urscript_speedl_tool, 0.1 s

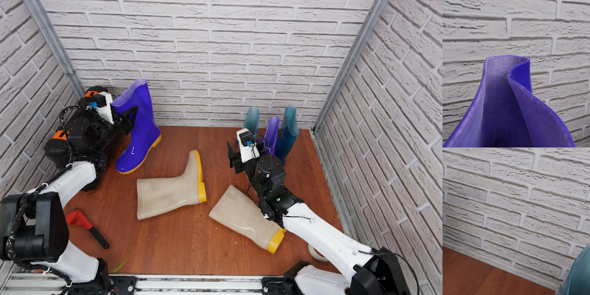R 77 545 475, -34 2 94, 92 -19 33, 67. L -302 520 602, 43 -14 89, 90 -4 -43, 54. Camera 868, 3 77 64, 100 -4 0

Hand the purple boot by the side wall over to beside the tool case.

speedl(in_tool([-0.045, 0.014, -0.020, -0.23, 0.02, 0.02]), a=5) # right
rq_move(73) # right
speedl(in_tool([-0.054, -0.062, 0.027, 0.23, -0.04, 0.04]), a=5) # left
rq_move(219) # left
